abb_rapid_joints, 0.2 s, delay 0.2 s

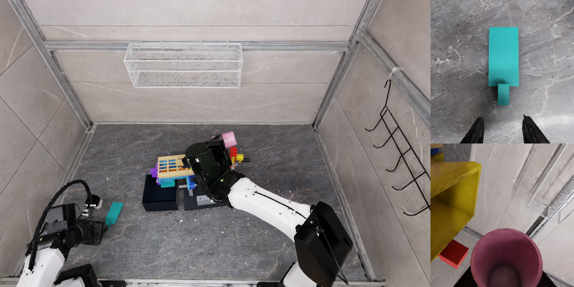R joints 47 91 68 -4 57 -90, 389 -93 275, 94 -22 -25, 32 34 89, 51. L joints 17 41 19 -40 11 21, 189 327 57, 50 -6 -86, -12 -99 0, 40. Camera -115 -77 873, 65 1 -76, 1 -100 0
T_ROB_R: MoveAbsJ [47.0,91.1,67.6,-4.0,57.3,-89.8], vmax, fine, tool0;
T_ROB_R: g_MoveTo 51.1;
T_ROB_L: MoveAbsJ [16.8,40.9,19.0,-39.9,10.9,21.3], vmax, fine, tool0;
T_ROB_L: g_MoveTo 39.7;

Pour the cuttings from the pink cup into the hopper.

T_ROB_R: MoveAbsJ [47.1,92.7,66.7,-4.4,58.2,-89.9], vmax, fine, tool0;
T_ROB_R: g_MoveTo 45.6;
T_ROB_L: g_MoveTo 39.9;
